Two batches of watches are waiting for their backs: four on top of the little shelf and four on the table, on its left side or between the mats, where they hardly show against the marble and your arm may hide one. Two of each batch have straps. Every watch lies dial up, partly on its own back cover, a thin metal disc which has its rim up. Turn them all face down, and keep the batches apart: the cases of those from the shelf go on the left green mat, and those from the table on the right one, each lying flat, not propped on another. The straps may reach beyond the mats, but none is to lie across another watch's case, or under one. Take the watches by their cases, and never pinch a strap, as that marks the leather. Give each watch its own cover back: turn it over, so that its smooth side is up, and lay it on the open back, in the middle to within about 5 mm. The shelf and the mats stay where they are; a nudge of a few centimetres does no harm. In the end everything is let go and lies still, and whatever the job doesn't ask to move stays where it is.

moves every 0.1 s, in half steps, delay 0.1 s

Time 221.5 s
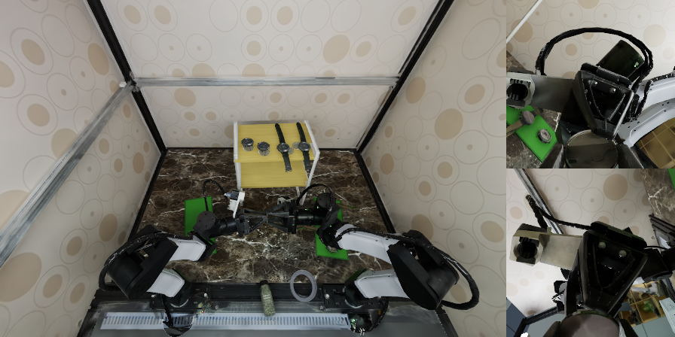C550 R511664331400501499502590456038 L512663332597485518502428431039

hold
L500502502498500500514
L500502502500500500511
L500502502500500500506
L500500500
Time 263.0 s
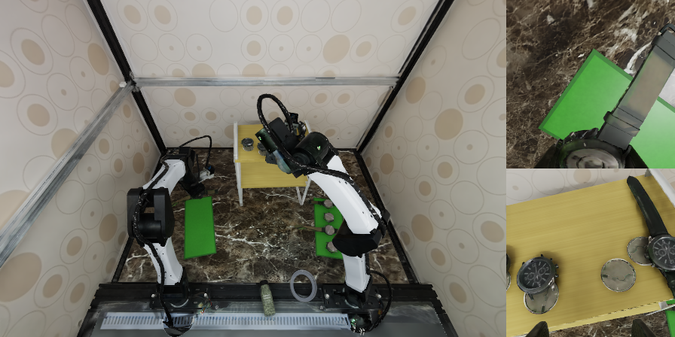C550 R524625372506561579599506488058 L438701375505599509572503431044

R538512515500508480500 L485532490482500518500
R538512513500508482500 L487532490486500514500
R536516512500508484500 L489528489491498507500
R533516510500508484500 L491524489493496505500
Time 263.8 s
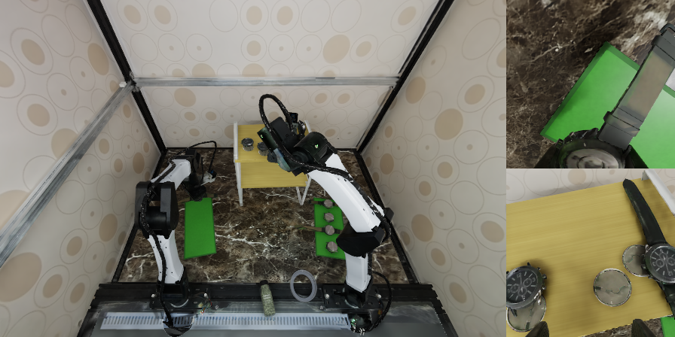C550 R526627376508560580599504488058 L436708377497600504571505429044

R530518510498508486500 L496534480492498501500
R529514508499508488500 L496526482492498501500
R529514505498506486500 L496522482492498501500
R529512503498506486500 L496518482492498501500
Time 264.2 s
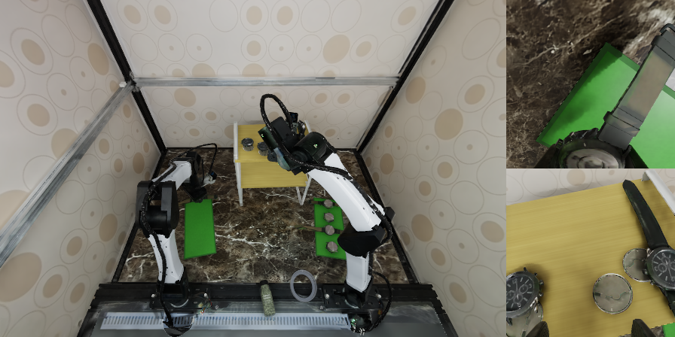C550 R526628377508560579599504487058 L436710377497600505571505429044

R528508499498506486500 L496516480490498501500
R530508498499508488500 L495518478490498501500
R530508498499508488500 L497516478490498501500
R528508499499508488500 L497514478492498501500
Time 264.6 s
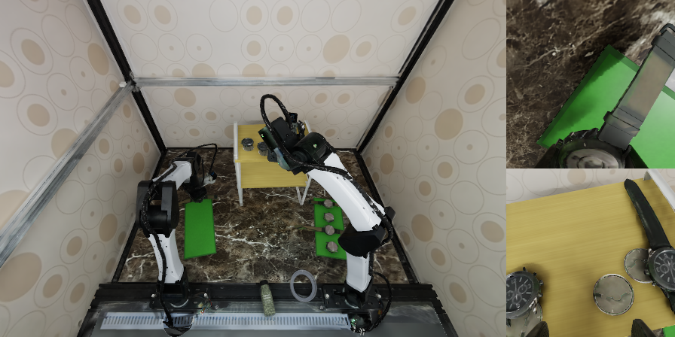C550 R527628377508560579599503488058 L436711376497600503571505429044

R524504499501508490500 L496508484494498501500
R518504498501506490500 L497504490
R512504499499504492500 L498500496
R506502499
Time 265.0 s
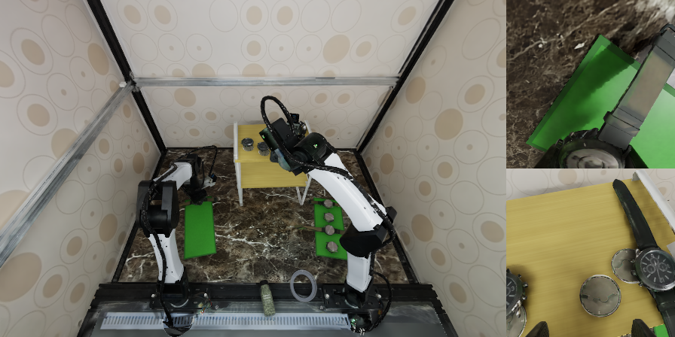C550 R530629377513560579599499485058 L436712374496600501571503430044

hold
hold
R496498502
R496500502
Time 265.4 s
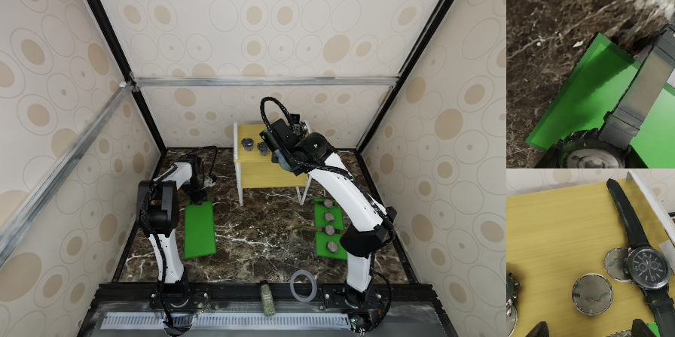C550 R531628377514560579599498484058 L436712374496600501571503430044

R494504503
R494506503
R494506503
R494506503
R494506503
R496506502
R496504502
R496504502
R496504502
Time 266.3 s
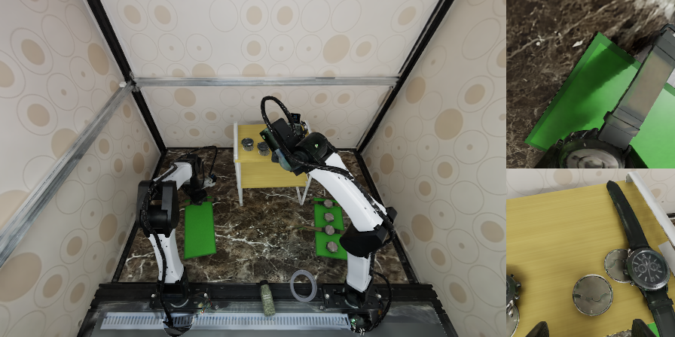C550 R530628377514560579599498484058 L436712374496600501571503430044

hold
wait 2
R500504504 L500504500
R501510508 L498510500
R502518516 L496518502
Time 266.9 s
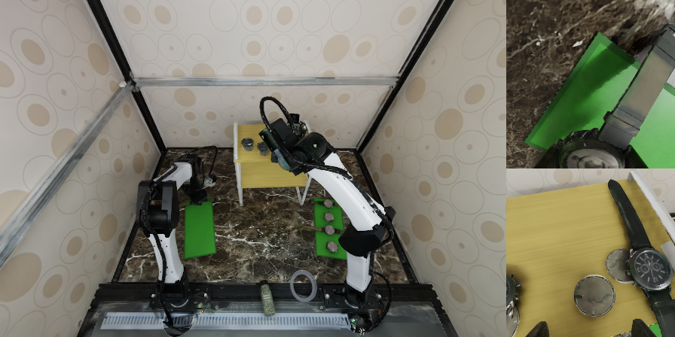C550 R530629377514560579599497484058 L436712374496600501571503430044

R504524520 L494526503
R506516519 L494530501
R504506516505496507500 L494528501
R503490508505494509500 L494520503
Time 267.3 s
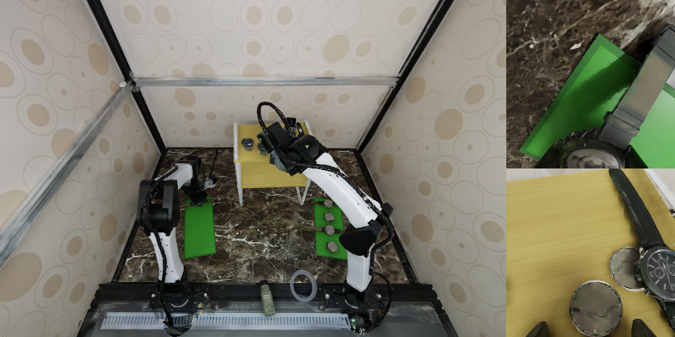C550 R531636382517560578598495482058 L436716374496600500571502430044

R505494505503494508500 L497516504
R503498506501494506500 L496514502
R503504506500496504500 L496514502
R502504502 L496512500
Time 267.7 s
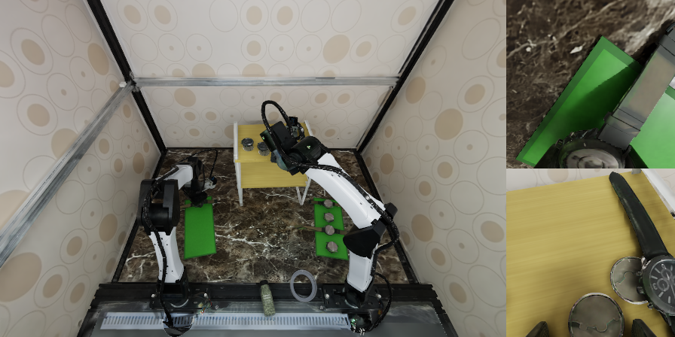C550 R531636384516559579598498482058 L436717374496600500571503430044

R502506502 L496510500
R504510501496494500500 L496508500
R504512500496494500495 L498506498
R503510496496494499495 L498506498
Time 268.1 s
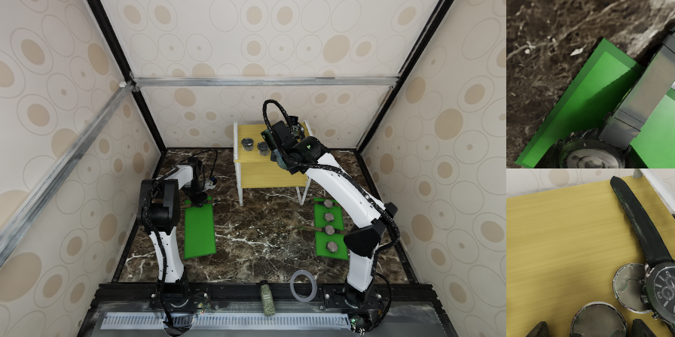C550 R531636385515558580598500482056 L436717374496600501571503430044

R503510492494494499494 L498506498
R505510489494494497495 L498504500
R505510489494496497500
R507510489494496497500
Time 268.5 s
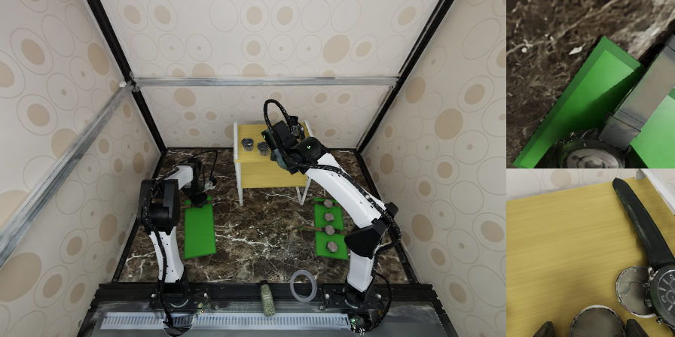C550 R531636386514558581598500483049 L435718374496600501571503430044

R507510489494496497500
R507510489494496497500
R503510492494496497495
R501510494494498497495
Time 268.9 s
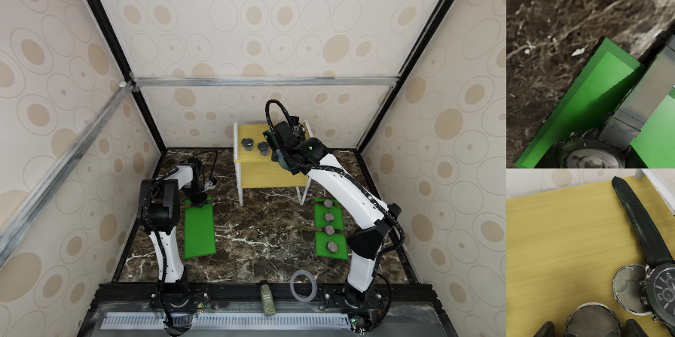C550 R531636385513558580599500484047 L435718374496600501571503430044

R501510496496498497494
R502508498496500497494
R502508498496500497494
R504508498496500497494
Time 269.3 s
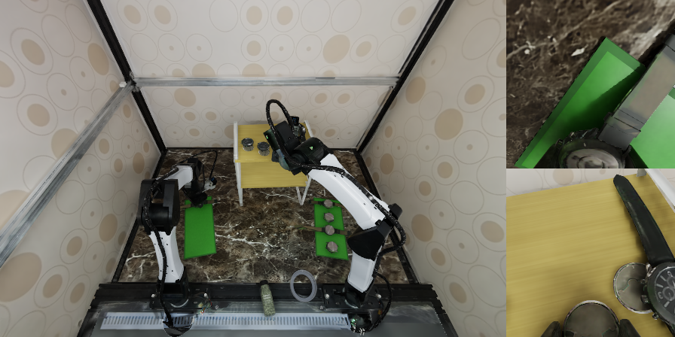C550 R531636385512559580599500485039 L435718374496600501571503430044

R504508498498500496494
R504508498498502496494
R504508498498502496495
R502508498498500496507
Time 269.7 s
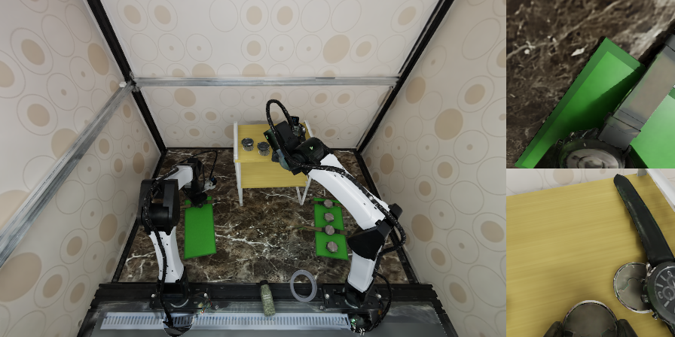C550 R531636385512559580599500485038 L435718374496600501571503430044

R502508498
R502508500
R502508500
R502506500
R502506500
R502506500
R502506500
R502506500
R502506500 L500500498500500500514
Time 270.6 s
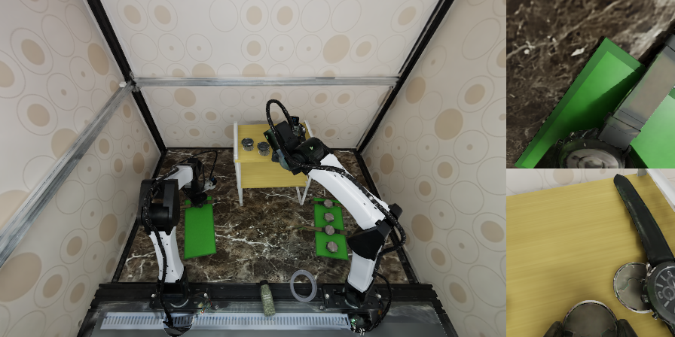C550 R531636385512559580599500485038 L435718374496600501571503430044

R502506500 L500500498500500500511
R502506500 L500500500500500500507
R502506500
R502506500
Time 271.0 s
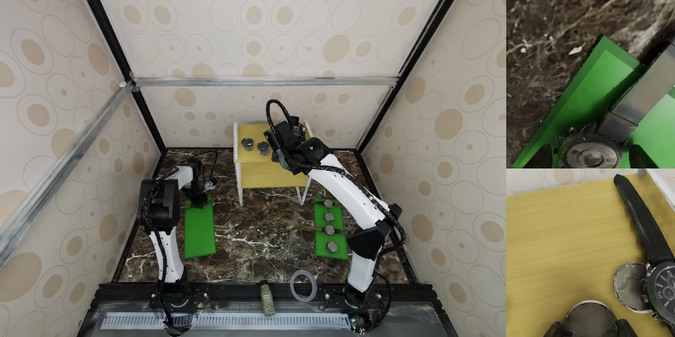C550 R531636385512559580599500485038 L435718374496600500571503430055

R502506500
R503496496500502498500 L500484502
R507488489502500500500 L500472502
R512470480506500501500 L500446502
R517452474511502505500 L499418506
R520432465515502510500 L518412500507500491500
R516410464520502518500 L536416485512500482500
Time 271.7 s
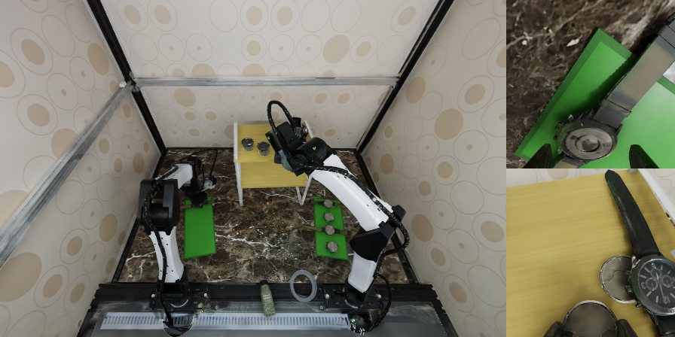C550 R534636381514561578599496485038 L435713374497600499571501430055

R497418456520502530500 L558430463514500470500
R480426452519502540500 L572444447517500460500
R474434465519504542500 L565464456514500464500
R466450466514504551500 L568460465517498460500
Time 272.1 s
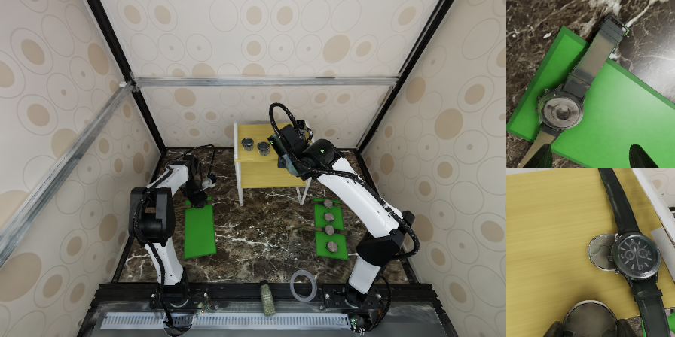C550 R534632373511562577599499487038 L442706365510599503571495430055

R460466467507504558500 L573452473521498455500
R461466475508502551500 L560456478519498461500
R456464471507502558500 L562442476521498459500
R452464470506502564500 L565438474522498453500
